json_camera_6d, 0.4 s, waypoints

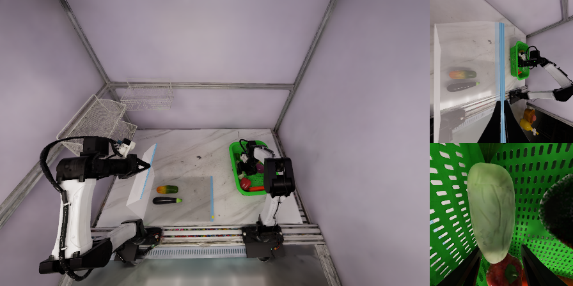R 176 194 964, -24 65 72, 97 9 24, 61. L -282 96 635, 58 10 81, 76 -43 -49, 3. Camera 911, 2 -63 -78
{"right": {"position": [0.176, 0.194, 0.964], "rotation": [-0.094, -0.753, 0.651, 0.965, 0.090, 0.244], "gripper": 0.061}, "left": {"position": [-0.282, 0.096, 0.635], "rotation": [-0.300, -0.896, 0.329, 0.758, -0.433, -0.489], "gripper": 0.003}}

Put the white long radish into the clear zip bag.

{"right": {"position": [0.171, 0.195, 0.973], "rotation": [-0.100, -0.769, 0.632, 0.963, 0.086, 0.256], "gripper": 0.053}, "left": {"position": [-0.282, 0.097, 0.634], "rotation": [-0.293, -0.902, 0.317, 0.761, -0.421, -0.494], "gripper": 0.000}}
